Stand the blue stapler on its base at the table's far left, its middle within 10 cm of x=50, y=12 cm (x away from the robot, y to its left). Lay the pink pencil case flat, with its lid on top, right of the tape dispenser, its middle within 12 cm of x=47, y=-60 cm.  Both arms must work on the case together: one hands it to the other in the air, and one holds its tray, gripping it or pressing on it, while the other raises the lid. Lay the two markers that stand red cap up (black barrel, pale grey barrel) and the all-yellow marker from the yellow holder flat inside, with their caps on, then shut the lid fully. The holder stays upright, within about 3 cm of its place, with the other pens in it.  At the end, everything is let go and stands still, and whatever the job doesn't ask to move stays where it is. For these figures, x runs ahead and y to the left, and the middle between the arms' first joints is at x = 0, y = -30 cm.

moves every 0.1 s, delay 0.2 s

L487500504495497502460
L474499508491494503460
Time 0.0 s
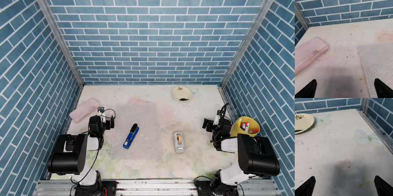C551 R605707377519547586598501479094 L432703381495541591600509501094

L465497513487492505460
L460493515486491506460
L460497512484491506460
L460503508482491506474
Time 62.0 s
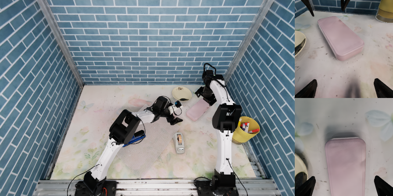C551 R599704413515598515563502422093 L555711389588544519522499402093

R497506496497498499500 L499504499
R497507495497499500500 L500503500
R497506496 L500503500
R497503498 L500502500
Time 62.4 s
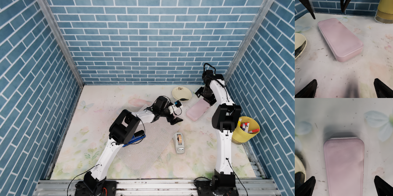C551 R600704412516598513564500423093 L555711389588544519521499402093

R497502498 L500502500
R497502498
R498501499 L500502500
R499498501
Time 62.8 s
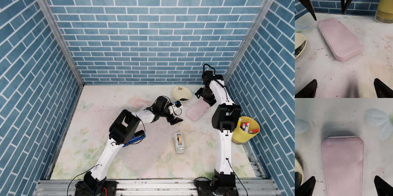C551 R599705411516598512564499424093 L555711389588544519521499402093

R500497502 L500502500
R500498502
R500497502
R500498502
R500498501
R500498502
R500498501
R500504502501499500500
R499509502
R499515502501498500500
R499517502
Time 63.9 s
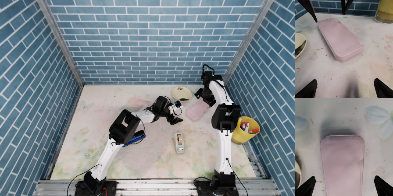C551 R599706411516598511565498424093 L555711389588544519521499402093

R499513504502498500500
R500508506503498500500
R500507505503498500500
R500510503
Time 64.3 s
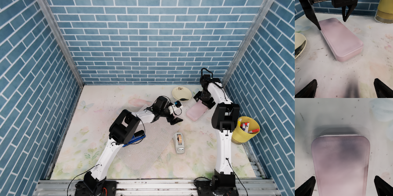C551 R599713410516598509565496425093 L555711389588544519521499402093

R500506502
R500504503
R500505502
R500507501
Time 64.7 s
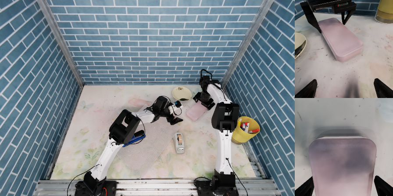C551 R599716411516598510566497425093 L555711389588544519521499402093

R500507500
R500506502
R500508501
R500505500
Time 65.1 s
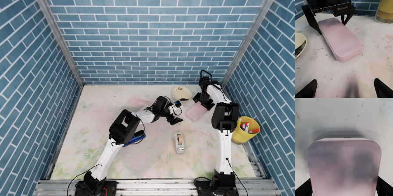C551 R599718412516598511567498425093 L555711389588544519521499402093

R500504500
hold
hold
hold
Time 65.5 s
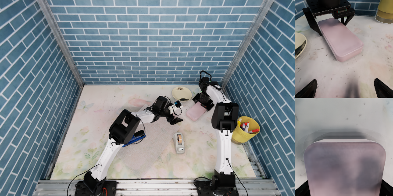C551 R599719412516598512567498425093 L555711389588544519521499402093

hold
hold
hold
hold
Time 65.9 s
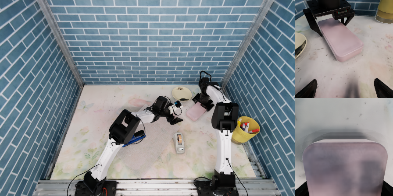C551 R599720412516598512567498426093 L555711389588544519521499402093

hold
R501498500500500501494
R501498500500500501494
R501498499500500500488
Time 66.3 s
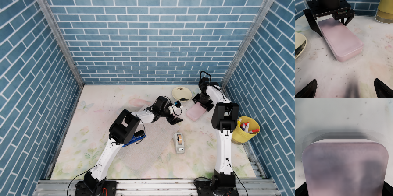C551 R599720412516598512567498426092 L555711389588544519521499402093

R500498500500501500488
R500498499500501500488
R501498499500501500494
R501498500500501500494
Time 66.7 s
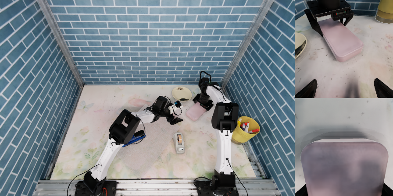C551 R598720412515598512567499426086 L555711389588544519521499402093

R500498499500501500494
R500498499500501500504
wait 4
R500497497501505500500
R500495493501510500500
R500494490501514499500
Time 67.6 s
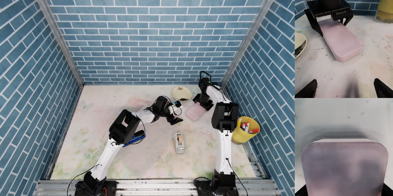C551 R598720412515598512567499426086 L555711389588544519521499402093

R501493490501516499500
R501494490501517499500 L502503501
R501494489501517498500 L505505501
R501496488500517498500 L507507502
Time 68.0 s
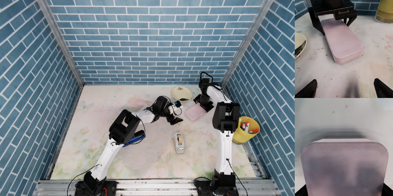C551 R599719409516598510557499418086 L555711389588544519521499402093

R500497487500517498500 L509507504
R499499488500516498500 L509505505
R499500489500515497500 L509503504
R499499492501512497500 L509501501
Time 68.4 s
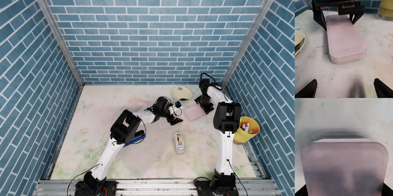C551 R599719405517598507542499409086 L556714390588544519522499402093

R500499492501512497500 L507500500
R500499492501512497500 L505498500
R501499494501511497500 L504498500
R501499497501507497500 L503498500
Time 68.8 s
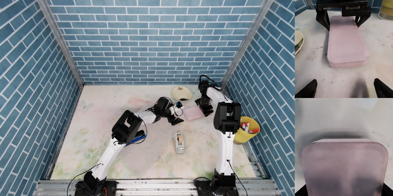C551 R598719402518598504529498404086 L558715391588544519522499402093

R501499499501504498500 L503498500
R500498500501502498500 L503498500
R500498500 L502499500
R500497500
